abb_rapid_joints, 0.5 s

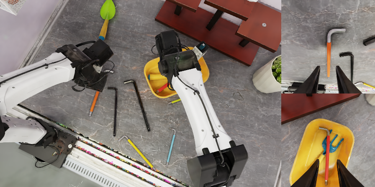R joints 39 131 119 -67 26 62, 425 -52 109, 40 -23 -89, -45 -89 3, 44. L joints -17 93 57 -55 0 -27, 253 227 54, -2 0 -100, 16 -99 -1, 42. Camera 161 -3 752, 19 8 -98, 42 -91 1
T_ROB_R: MoveAbsJ [38.8,131.1,119.0,-66.8,25.8,62.1], vmax, fine, tool0;
T_ROB_R: g_MoveTo 43.7;
T_ROB_L: MoveAbsJ [-17.3,92.5,57.3,-55.0,-0.3,-26.9], vmax, fine, tool0;
T_ROB_L: g_MoveTo 41.7;

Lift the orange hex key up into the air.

T_ROB_R: MoveAbsJ [38.8,130.4,118.8,-66.5,25.7,62.1], vmax, fine, tool0;
T_ROB_R: g_MoveTo 44.7;
T_ROB_L: MoveAbsJ [-17.7,92.9,56.6,-54.0,-0.4,-27.3], vmax, fine, tool0;
T_ROB_L: g_MoveTo 42.1;
